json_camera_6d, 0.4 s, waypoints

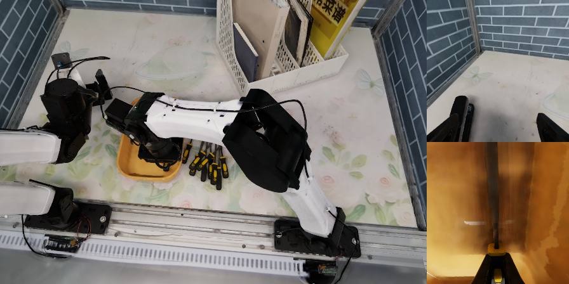R -125 41 736, 1 35 93, 100 5 -4, 14. L -349 -174 728, -23 -75 62, 97 -20 12, 89. Camera 710, 0 -43 -90
{"right": {"position": [-0.125, 0.041, 0.736], "rotation": [0.063, -0.934, 0.353, 0.998, 0.054, -0.035], "gripper": 0.014}, "left": {"position": [-0.349, -0.174, 0.728], "rotation": [-0.032, -0.632, -0.774, 0.972, -0.199, 0.122], "gripper": 0.089}}

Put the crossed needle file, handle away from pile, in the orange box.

{"right": {"position": [-0.126, 0.041, 0.740], "rotation": [0.063, -0.943, 0.328, 0.998, 0.054, -0.038], "gripper": 0.025}, "left": {"position": [-0.344, -0.175, 0.724], "rotation": [-0.030, -0.642, -0.766, 0.973, -0.195, 0.125], "gripper": 0.088}}
